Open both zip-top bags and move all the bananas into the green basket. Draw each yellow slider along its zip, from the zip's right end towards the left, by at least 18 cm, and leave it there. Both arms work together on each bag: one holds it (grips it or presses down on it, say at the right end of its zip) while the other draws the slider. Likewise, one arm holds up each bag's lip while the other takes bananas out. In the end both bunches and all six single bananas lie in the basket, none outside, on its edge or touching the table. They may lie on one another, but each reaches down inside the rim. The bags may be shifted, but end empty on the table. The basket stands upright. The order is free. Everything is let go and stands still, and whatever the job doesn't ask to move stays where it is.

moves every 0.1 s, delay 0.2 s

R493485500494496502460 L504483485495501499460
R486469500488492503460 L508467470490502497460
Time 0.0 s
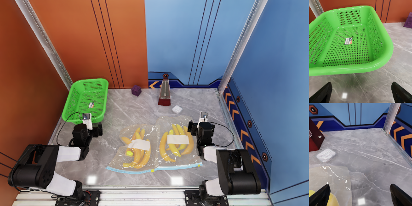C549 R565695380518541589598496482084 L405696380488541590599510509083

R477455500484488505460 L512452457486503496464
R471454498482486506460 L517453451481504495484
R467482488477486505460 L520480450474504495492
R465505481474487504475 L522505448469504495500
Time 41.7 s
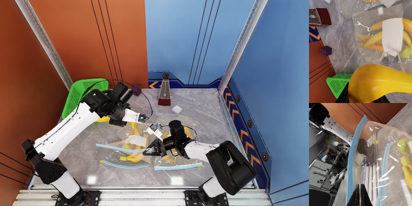C549 R485675323407511466487578561003 L463653362511592539481540410033

L486511519491499492490
L481510526491497491490
L486509521492498493490
L487511519493499492490
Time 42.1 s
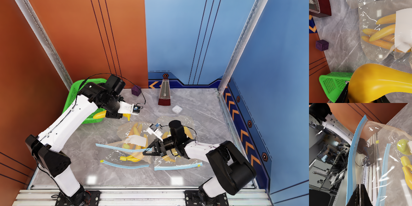C549 R485675323407511466487578561003 L454655372512593534492535407033

R500501500 L485512519492499491490
R500502500 L480512523492498490490
L483510520494499491490
R499502500501500499498 L484512517494500491490
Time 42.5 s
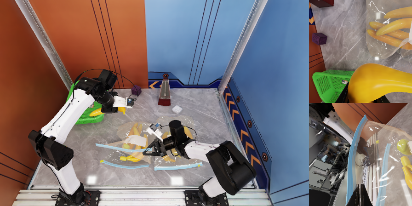C549 R485675323407511466487578561003 L448657379514594531499532405033

R499503499 L484512517495500490490
R499503500 L479513523495499489490
R499503500 L483512519496499491490
R499503500 L483513519497500491490
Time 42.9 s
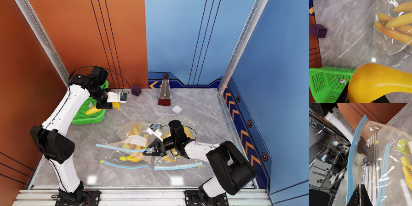C549 R485675323407511465487578562003 L439660385517594529507528404033

R499503500501501499498 L483514518498500490490
R499504500 L479514523499499489490
R499504500 L483512520499499490490
R498504500501501498498 L483514520500499491490
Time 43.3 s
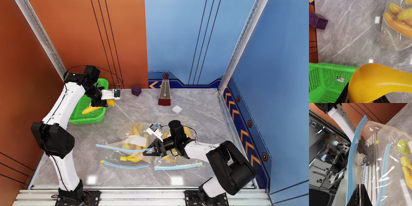C549 R485676322407511465486577562003 L429665392520594528515525404033

R498504500 L483516520501499491490
R498504500502501498498 L478519523501499490490
R498504501 L481518518500499491490
R498504501 L482522518500499492490
